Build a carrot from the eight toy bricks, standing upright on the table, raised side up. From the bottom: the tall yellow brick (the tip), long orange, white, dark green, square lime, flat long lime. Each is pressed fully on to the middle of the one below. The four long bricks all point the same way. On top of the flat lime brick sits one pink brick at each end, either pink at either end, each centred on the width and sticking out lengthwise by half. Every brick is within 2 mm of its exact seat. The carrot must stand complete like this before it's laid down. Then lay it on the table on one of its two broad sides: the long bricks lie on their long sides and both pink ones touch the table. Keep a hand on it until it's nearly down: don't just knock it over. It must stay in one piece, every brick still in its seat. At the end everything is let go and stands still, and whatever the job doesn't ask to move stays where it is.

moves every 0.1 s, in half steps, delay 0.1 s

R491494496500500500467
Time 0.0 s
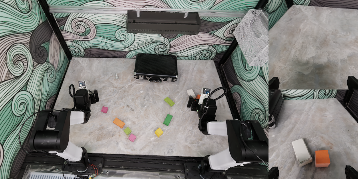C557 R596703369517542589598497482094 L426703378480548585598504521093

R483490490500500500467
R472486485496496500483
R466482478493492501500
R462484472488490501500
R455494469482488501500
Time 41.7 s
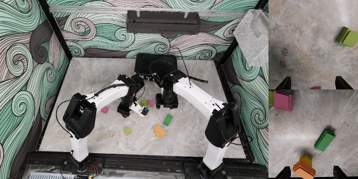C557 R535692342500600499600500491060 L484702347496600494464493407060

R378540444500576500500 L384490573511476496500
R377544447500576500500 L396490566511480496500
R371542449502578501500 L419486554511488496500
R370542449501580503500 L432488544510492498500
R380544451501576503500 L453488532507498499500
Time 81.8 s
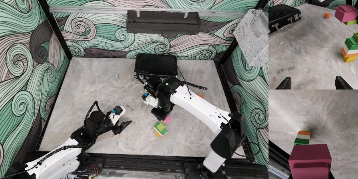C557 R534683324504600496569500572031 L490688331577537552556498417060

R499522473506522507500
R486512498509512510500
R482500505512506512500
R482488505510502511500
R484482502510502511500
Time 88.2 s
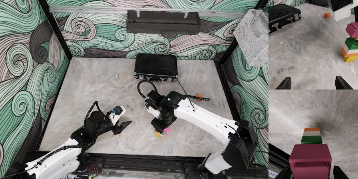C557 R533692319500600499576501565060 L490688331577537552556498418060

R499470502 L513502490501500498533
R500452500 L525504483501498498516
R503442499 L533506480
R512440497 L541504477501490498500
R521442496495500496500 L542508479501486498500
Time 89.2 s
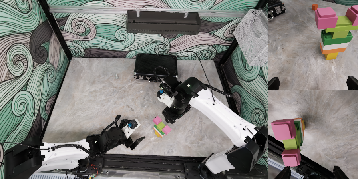C557 R550675325498600500580502559060 L507699315574544550555502416092

R635544521497484497500 L581478490506474481500
R626550527499482497500 L580472496505476478500
R621552534504482500500 L571478503504478480500
R607550535504482500500 L554484511504480482500
R598548535507482499500 L544488513502484486500
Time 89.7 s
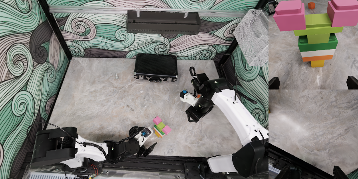C557 R578685329499600496581503558060 L521702311571541557561503421092

R578540530507482499500 L531488514501488487500
R566540525503482497500 L523486512501492487500
R545534518501484498500 L516484509502494490500
R529530513499488497500 L514484508501496492500
R516522507498490499500 L510486507501496494500
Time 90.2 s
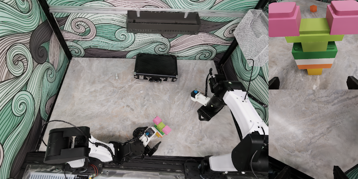C557 R590689333499600500578501562060 L524703312571539559564502423092

R510518502496494498500 L510486507501496494500
R507516499496496498500 L511488505
R505516498496496498500 L509488504
R505516498 L507492503
R506516496495498498500 L503496503
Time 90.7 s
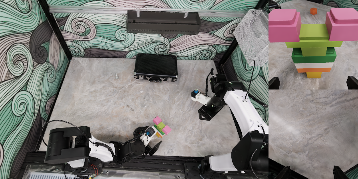C557 R590690334499600500577501564060 L525701313571537560565500424092

R506514496
R505508498
R503504499
hold
hold
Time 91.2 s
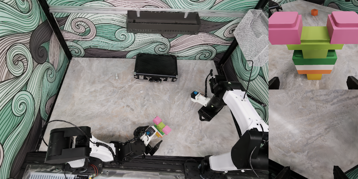C557 R591691334500600499576501565060 L526701313571537561565500424092

hold
L512498508
L524494515
L526498516
L519506515
L513514515
L514514513
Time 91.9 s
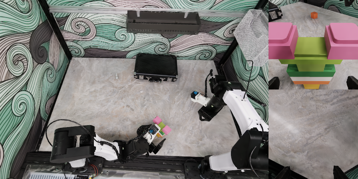C557 R591691334500600498576501565060 L530701315570536561566500425092

L518508514
L518506514
L517506512
L515506511
L514504508
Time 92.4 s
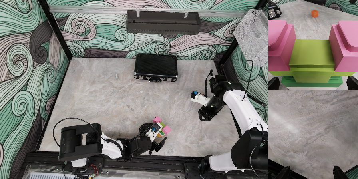C557 R591691334500600498576501565060 L533702318570537561566499425092

L513506510
L513506510
L511506509
L508504506
L505502502
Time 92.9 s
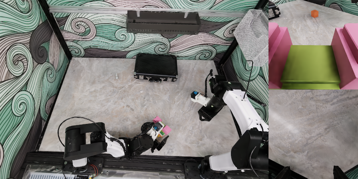C557 R591691334500600498576501565060 L535703319570536561566499425092

hold
hold
hold
hold
hold
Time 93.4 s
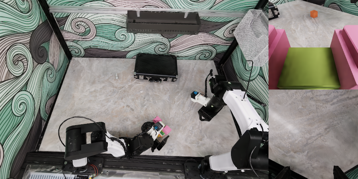C557 R591691334500600498576501565060 L535703320571537560565500424092

hold
hold
hold
hold
L497500501500498500467
